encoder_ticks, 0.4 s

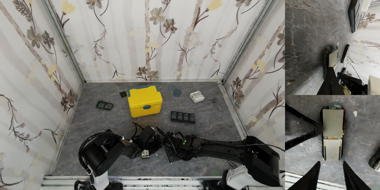R joints 59 90 49 -40 8 41, 163 -75 40, 19 5 -98, 29 -96 1, 54. L joints -45 103 33 30 21 -77, 230 -26 35, 23 -77 -60, 21 -56 80, 0. Camera -100 94 904, 63 0 -78, -2 -100 -2
2716,3073,2605,1595,2138,2516,54,1531,3216,2428,2391,2285,1175,0

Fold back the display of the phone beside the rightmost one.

2714,3074,2578,1624,2136,2517,54,1521,3246,2444,2429,2271,1167,0
